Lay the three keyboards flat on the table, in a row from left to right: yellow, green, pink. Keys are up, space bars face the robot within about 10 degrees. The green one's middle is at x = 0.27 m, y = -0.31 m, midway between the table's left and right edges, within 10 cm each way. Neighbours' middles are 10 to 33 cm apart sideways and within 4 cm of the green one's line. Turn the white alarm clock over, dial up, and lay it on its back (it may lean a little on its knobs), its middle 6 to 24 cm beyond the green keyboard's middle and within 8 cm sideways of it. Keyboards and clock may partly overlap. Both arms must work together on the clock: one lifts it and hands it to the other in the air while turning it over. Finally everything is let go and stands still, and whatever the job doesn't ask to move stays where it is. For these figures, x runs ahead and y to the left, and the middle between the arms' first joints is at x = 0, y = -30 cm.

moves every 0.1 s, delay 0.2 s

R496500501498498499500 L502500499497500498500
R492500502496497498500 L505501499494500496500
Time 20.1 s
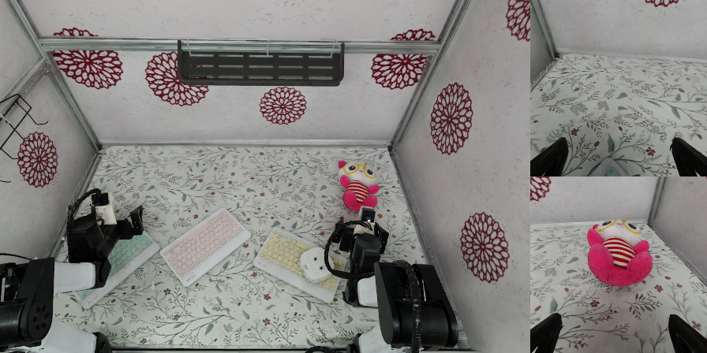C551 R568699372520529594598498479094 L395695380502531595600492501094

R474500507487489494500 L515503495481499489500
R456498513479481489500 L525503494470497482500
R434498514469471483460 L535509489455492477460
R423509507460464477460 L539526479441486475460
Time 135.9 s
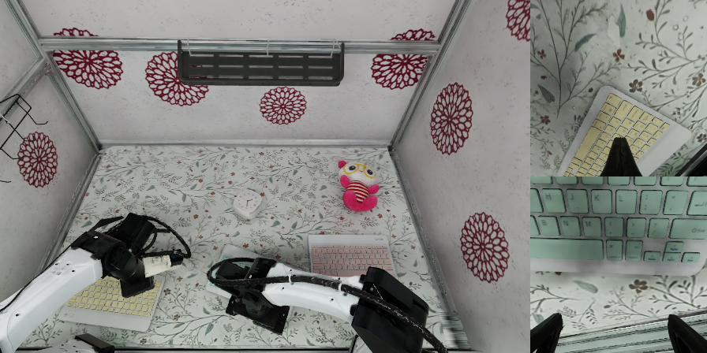C551 R494710307495600498594504466092 L422702327504599513537510408000

R505508501502500496500
R503504501
hold
hold
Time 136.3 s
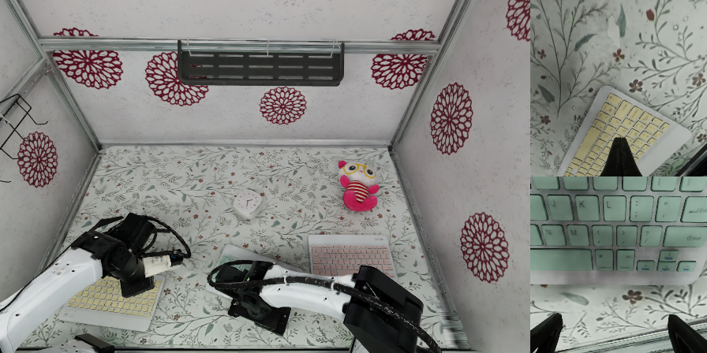C551 R495714308500600500594500465092 L422702327504599513537510408000

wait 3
R500501499
R500504499
R500509500
R500513499
R500517500
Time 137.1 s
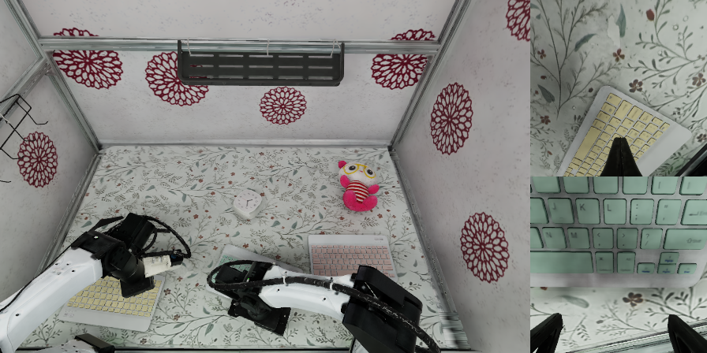C551 R496714308501600501594500465092 L422702327504599513537510408000

R498517501
R498516503
R498514505
R504515510499499500500
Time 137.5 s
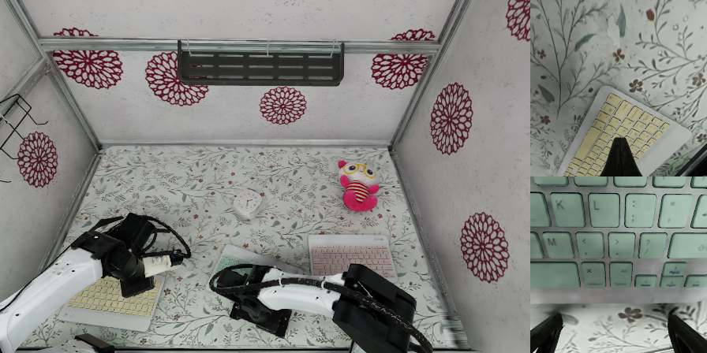C551 R497719308502600501594498465092 L422702327504599513537510408000

R508513513499497499500
R513509524499494499500
R518506534501491499500
R522505541502486498500
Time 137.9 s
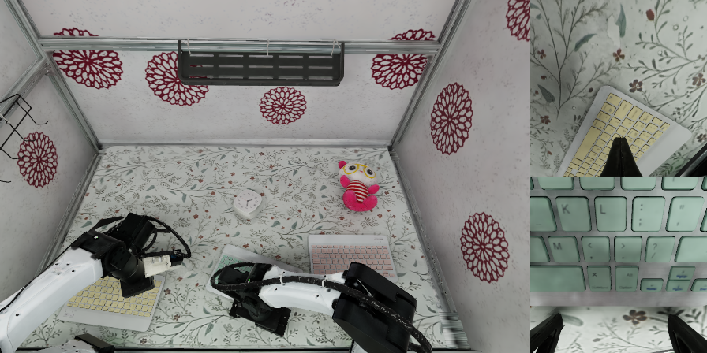C551 R496719309499600499593500464092 L422702327504599513537510408000

R522507543503483498500
R521509542503480498500
R518506542503479498500
R516504541503478498500
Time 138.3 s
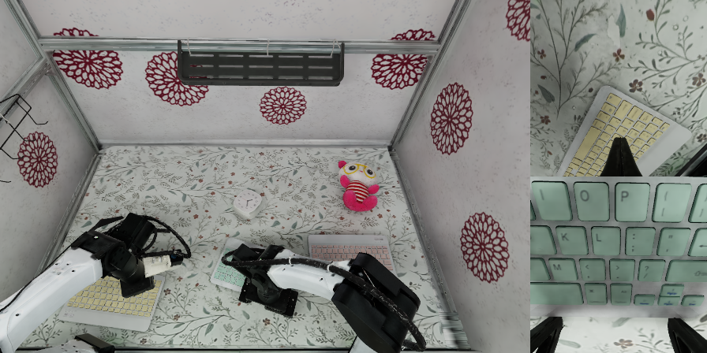C551 R502719319499600497596500471092 L422702327504599513537510408000

R513506541504479498500
R510502534504482499500
R508498527504485499500
R506489516504489499500
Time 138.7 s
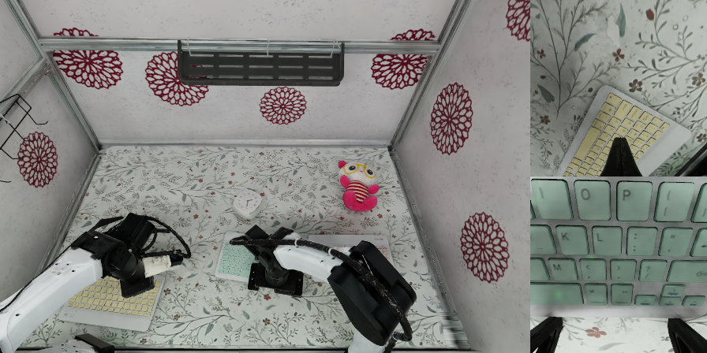C551 R506719329499600497599500486092 L422702327504599513537510408000

R502484508503492499500
R500479500503495500500
R498475496502496501500
R498477495502497502500
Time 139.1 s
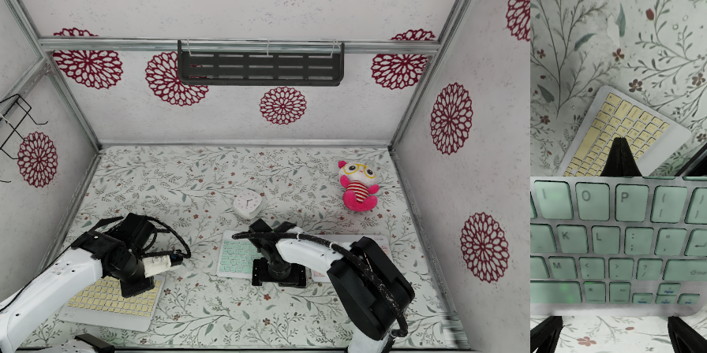C551 R508718332501600498600499494092 L422702327504599513537510408000

R496480496502498503500
R496485499502498503500
R496489501502499503500
R496492502502499503500
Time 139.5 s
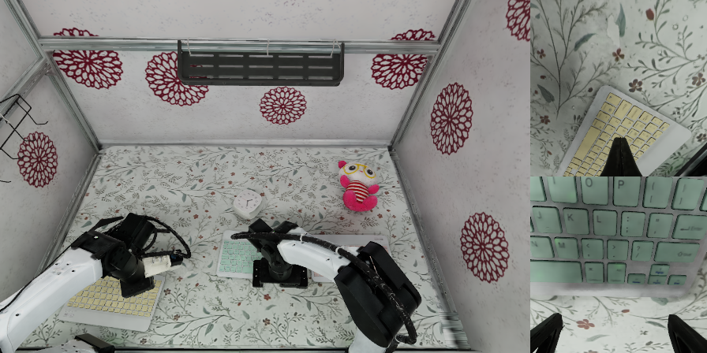C551 R509715330502600498600497496092 L422702327504599513537510408000

R496494502502499503500
R500500500500500500500
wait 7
R500497500 L495500501500497500500
R500494500 L490500501500494500500
R499484500 L467501501498482500500
R499475500 L447501500497471500500
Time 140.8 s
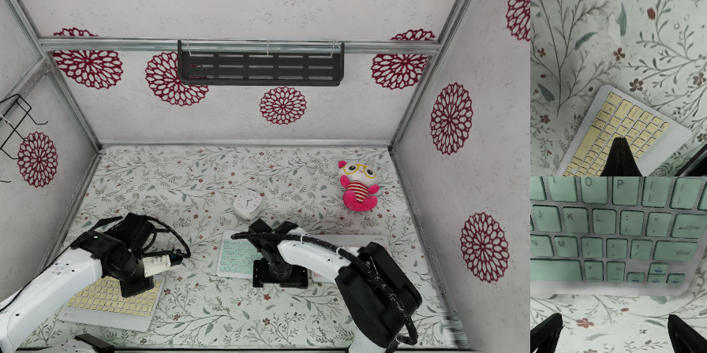C551 R509715330503600499600497496092 L421702327504599513539510408000

R489467506502499503460 L427504491496458499500
R481463510503498505460 L421506481496453499500
R460469518505496508460 L424510465495450498500
R444477524506494511460 L430511457495450497500
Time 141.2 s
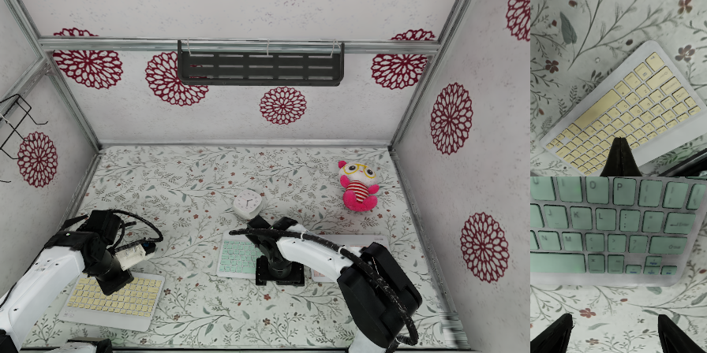C551 R508710331503600498600497497064 L402704327500600510570507429000

R427488526506493513460 L442513448496451497500
R418496527506492514474 L452513445497453497500
R410496525506492517492 L469513454498464497500
R404494524507492519500 L479512467500473499500
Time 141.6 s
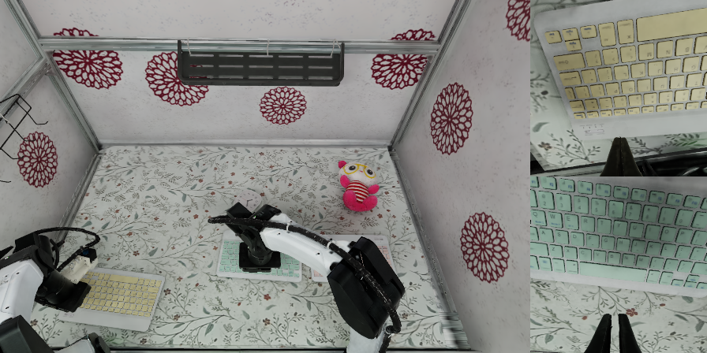C551 R491704338495600505600505504004 L378708311499600502599501483000

R401492518506492520500 L489510485501487500500
R399492514506492520500 L494510495501495501500
R397492508505492520500 L496507502
R396493503504492520500 L496505503
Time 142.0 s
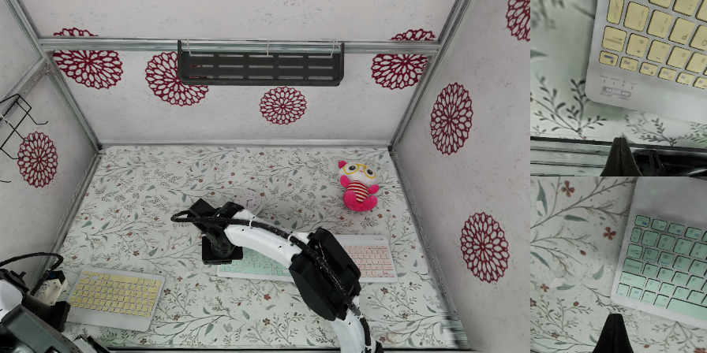C551 R463705344481598509597518514000 L372713300502600500599498514000

R406497499503493519500 L496502503
R417502496502493517500 L497500503
R445509497500496512500 L497500502
R464513500500497509500 L498500502
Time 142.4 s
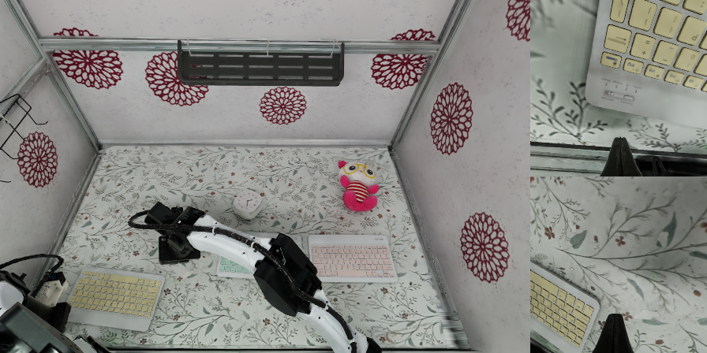C551 R433706345464593511591533524000 L371714300502600500599498515000

R481512501500499507500 L498500502
R486507504500499507500
R489503504500500506500
R491500504500500505500
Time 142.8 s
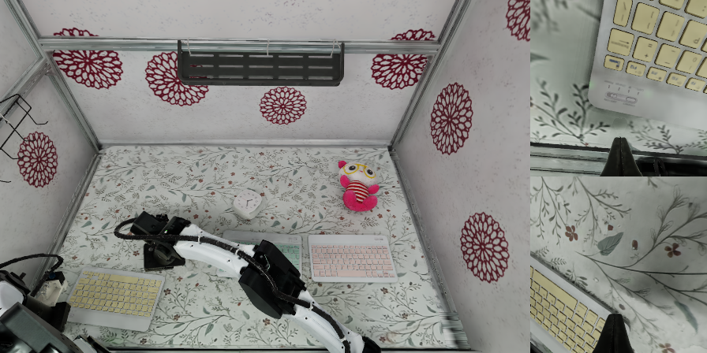C551 R423712343459591510589537527000 L371714300501600501599499514000

R492499503500499505500
R493499503500499504500
R493499502500499504500
R493498503500499504500
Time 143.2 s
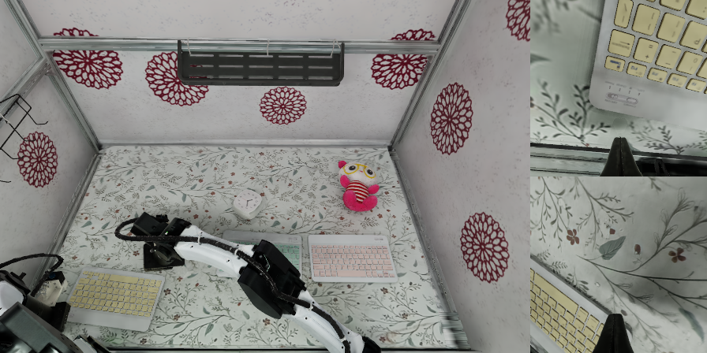C551 R422713343458590511588538527000 L371714300501600501599499514000

R494498503500499503500
R496499502
R498500502
R499499503
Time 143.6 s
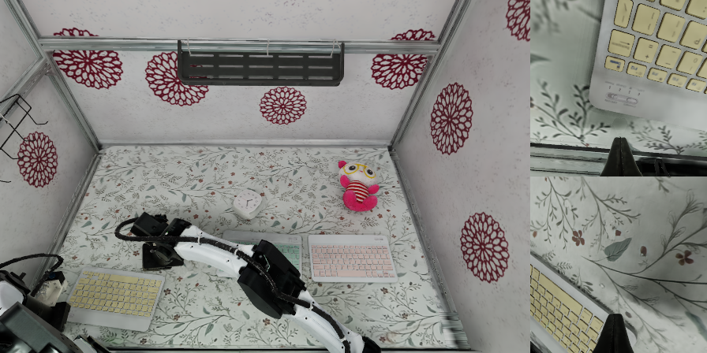C551 R421712343456589510587540527000 L371714300501600501599499514000

R499498503
R499497503
R499497502
R499498501
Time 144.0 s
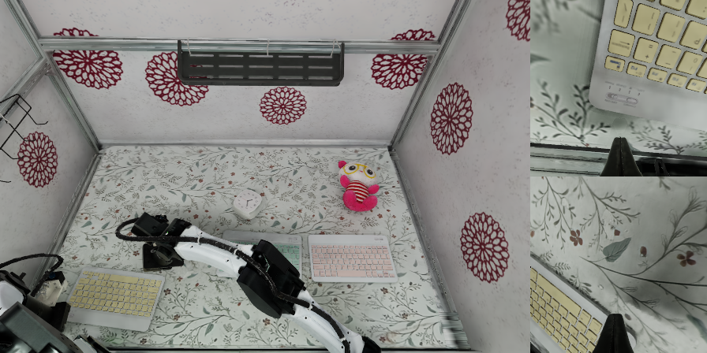C551 R421713344456589510587541527000 L371714300501600501599499514000

hold
hold
hold
hold
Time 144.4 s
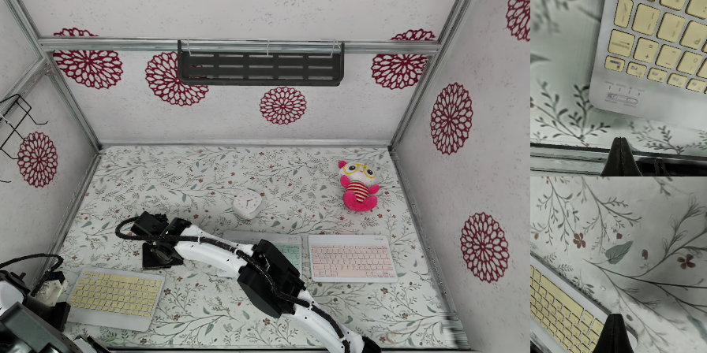C551 R421712344455589510587541527000 L371714300501600501599499514000

hold
R501502499 L500500500
R500505499 L501503500
R499510499 L501507500
R499516499 L501510500
R499522499 L501514499
R501527498 L500514500
R501529498 L499515500
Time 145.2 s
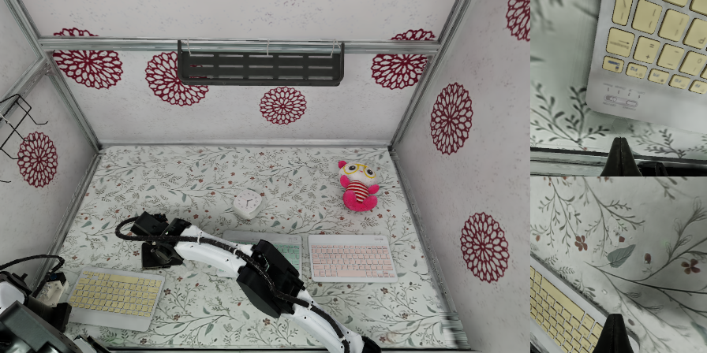C551 R420713345454588511587542527000 L371716300501600500599499514000

R501529497 L499515501
R499526496 L499514502
R501530493 L500514503501502501500
R504532489499499495500 L500511507501504501500
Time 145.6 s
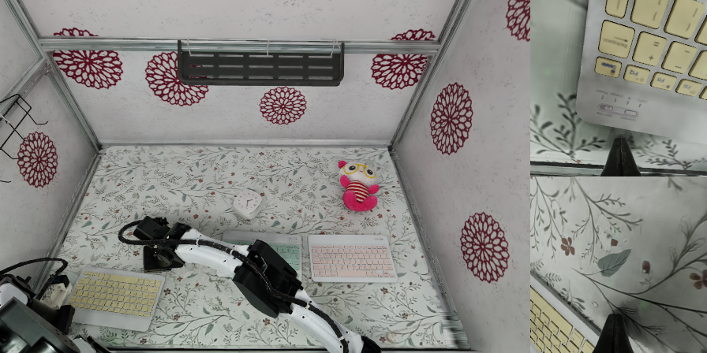C551 R419718345453587511586543528000 L372719300502600500599498514000

R508533485499499493500 L499508511501506502500
R515532482499499489500 L497504520502509501500
R521531480500499487500 L496501528503511501500
R529531479501500483500 L494499536504512500500
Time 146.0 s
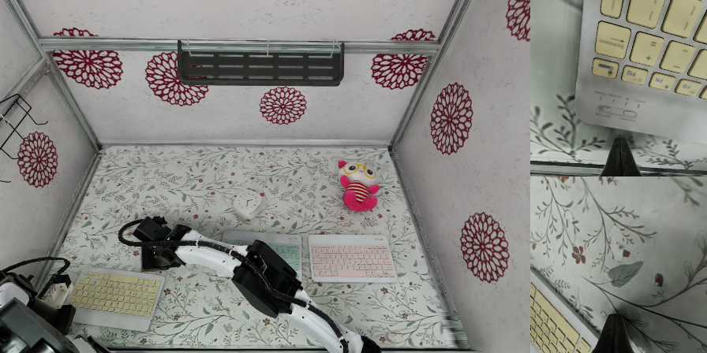C551 R416718346449585513584546529000 L372719300501600499599499512000

R535529479501500481500 L493498547505516500500
R539527480500500479500 L492498555504518500500
R543526480498501478500 L491500549506513501500
R545525482496501478500 L495498545506512502500
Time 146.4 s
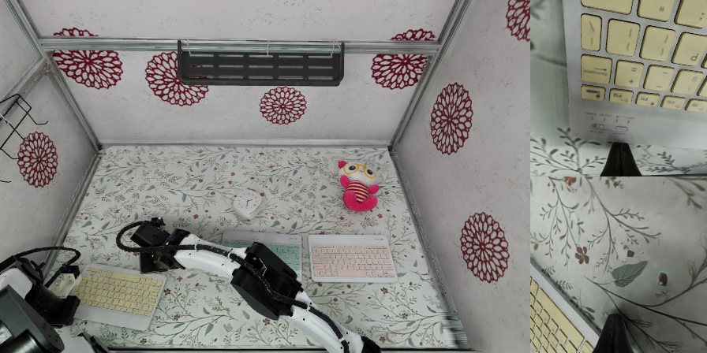C551 R416718346450584518584544531000 L371719308502600496600497497000

R547524482495501477500 L496498545505512501500
R548523482494501477500 L499500547505512501500
R547521482493501478500 L501502546505511501500
R547521481492501478500 L504502545505511501500
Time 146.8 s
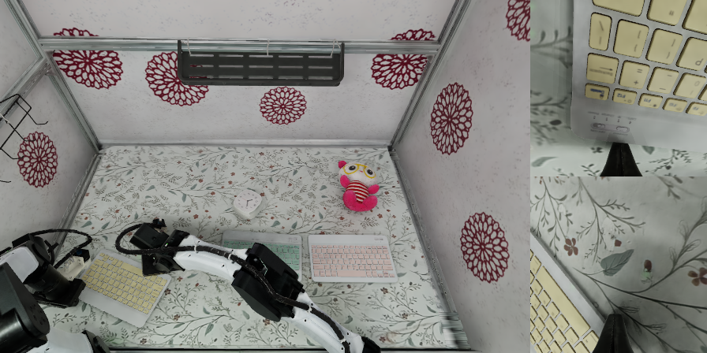C551 R419718345455587520587538532000 L370719319502600496598498483000

R545522480491501479500 L506500544505511500500
R543521479491501479500 L509502545505511499500
R543521478491501479500 L511500544505511499500
R543520476491500479500 L514498543504511499500
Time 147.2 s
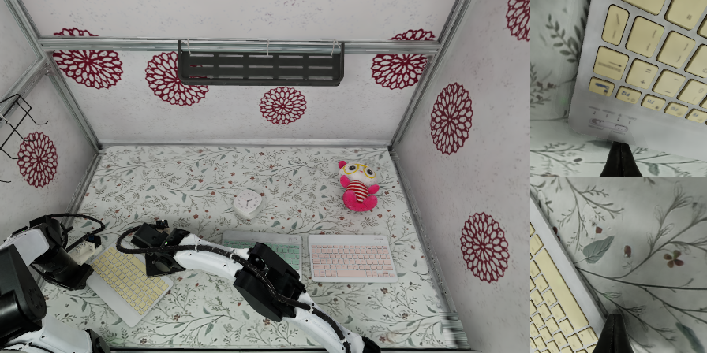C551 R424718344462590519590532531000 L371719331500600496595499470000

R542520476491500480500 L516500541504511498500
R543520474490500479500 L518502539503510498500
R542519474490500479500 L520504536502510498500
R542519472490499479500 L523502535502511498500
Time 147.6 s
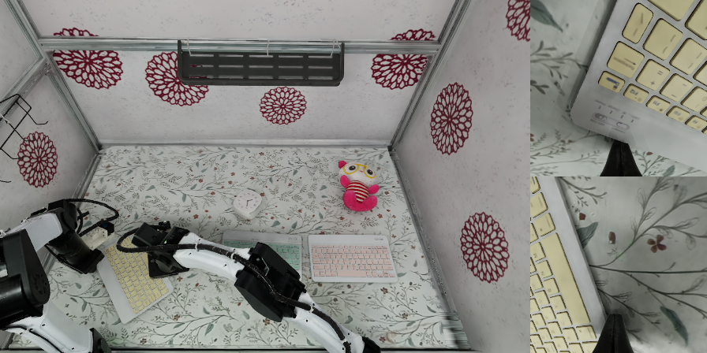C551 R427718342467593516592527530000 L375719342499600498591500458000

R540519472491499480500 L525502534502511498500
R537519471491498481500 L527501532502511498500
R536519468491498481500 L528501531501511498500
R535517465491497481500 L530501528501511497500
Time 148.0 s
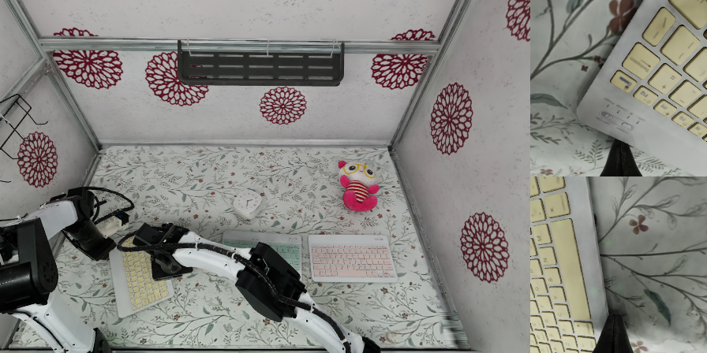C551 R431718340473595514593522529000 L380719351498600499586501449000

R534517464492497481500 L531503526500510497500
R532516463492496482500 L533505523500510497500
R531515462492496483500 L535504521500511498500
R528515461492496484500 L537505518499511497500
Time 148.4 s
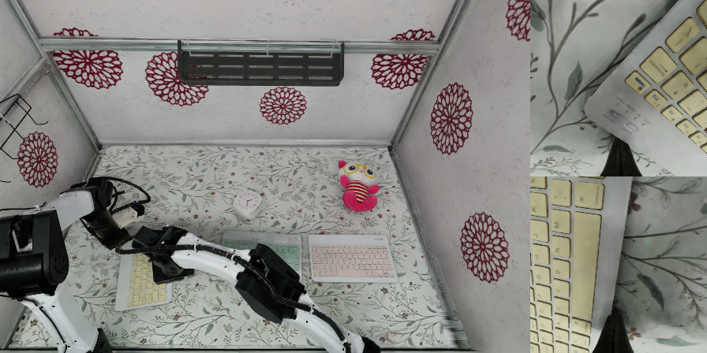C551 R434718337479597512594517530000 L388719362498600501579502438000

R525515461492495485500 L538505516499511497500
R520514461492495487500 L538507514498510495500
R518513461493495489500 L540508511498511494500
R513515462493494491500 L541507509497511493500
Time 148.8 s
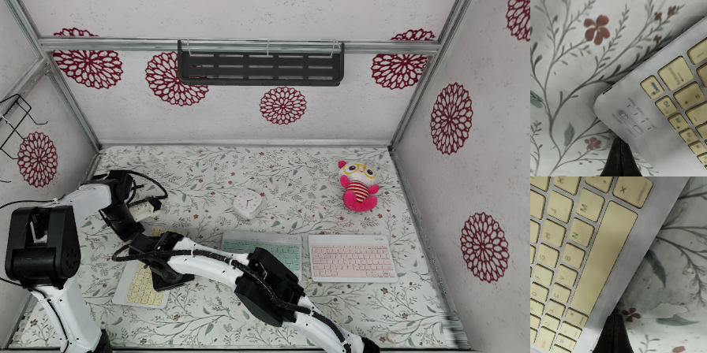C551 R435719333484598511594512532000 L397719368498600502571503429000

R509514462493494492500 L542506506497512492500
R504515463493494495500 L544504504496512490500
R501512464494494497500 L545503502496512489500
R495511469495494500500 L546504499495512489500
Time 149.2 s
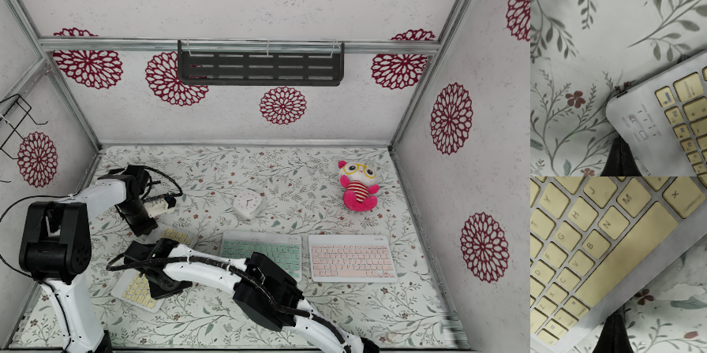C551 R435719328485598509593510535000 L406719372500600503564502423000

R490511472496494502500 L546503497495512489500
R483511477497495506500 L545504494494512488500
R477510483498496509500 L544506492494512488500
R473509493499498511500 L541507491494511489500
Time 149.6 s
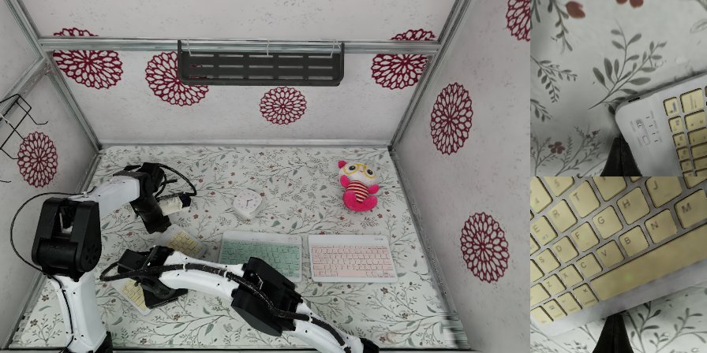C551 R432719322483598507591513539000 L418719374508600502554497416000

R471508501501499513500 L540506489494511489500
R471507511502500514500 L537507488493510490500
R470509517503502515500 L534509488493509491500
R473511521504502514500 L529511489494507493500
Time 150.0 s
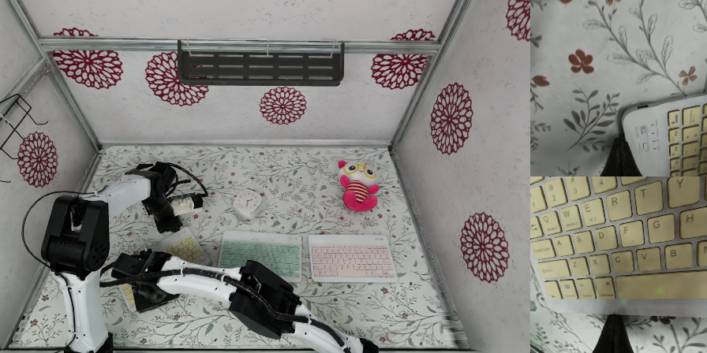C551 R423718320470595506587525543000 L430718374517598499543491410000

R479511524504503512500 L525513489494506495500
R485514525503503509500 L522514489494505496500
R493517519502503504500 L517516489494504497500
R496521516502502502500 L515515489494504498500
